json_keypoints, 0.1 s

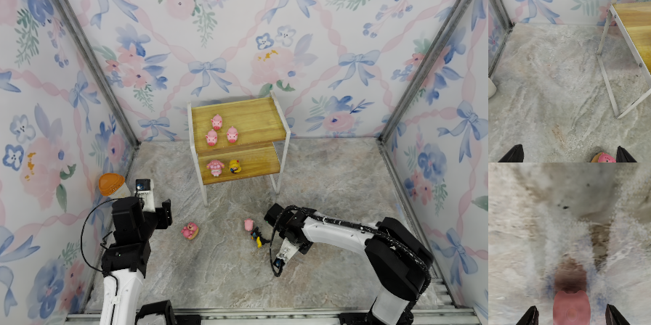R 261 -112 28, 28 -20 -94, 64 77 2, 49. L 303 334 217, 85 2 -53, 2 -100 -1, 69. Camera -79 63 907, 61 1 -79, -1 -100 -2
{"right": {"points": [227.6, -87.3, 140.5, 239.2, -138.1, 27.2, 283.0, -85.4, 28.7]}, "left": {"points": [201.6, 331.7, 280.4, 304.2, 289.2, 216.8, 302.8, 378.4, 217.4]}}

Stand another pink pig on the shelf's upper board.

{"right": {"points": [230.7, -85.8, 131.7, 242.0, -136.2, 18.8, 282.6, -87.5, 18.9]}, "left": {"points": [201.5, 331.7, 280.3, 304.2, 288.6, 216.8, 302.8, 378.8, 217.5]}}
